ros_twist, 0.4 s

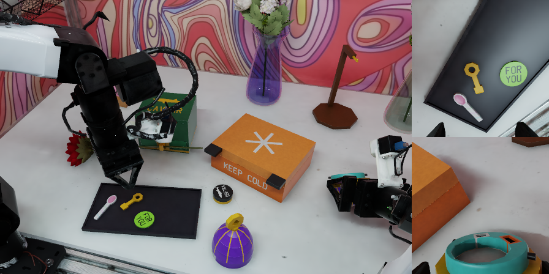R 293 -292 46, 74 49 -47, 42 -87 -25, 91. L 158 136 102, 6 -6 -100, -72 -69 0, 56. Camera -243 -130 566, 74 20 -64, 26 -97 0

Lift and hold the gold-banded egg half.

right_twist: {linear: {x: 0.000, y: 0.000, z: 0.000}, angular: {x: 0.00, y: -0.01, z: 0.00}}
right_gripper: {position: 0.092}
left_twist: {linear: {x: 0.000, y: 0.000, z: 0.000}, angular: {x: 0.00, y: 0.00, z: 0.00}}
left_gripper: {position: 0.057}
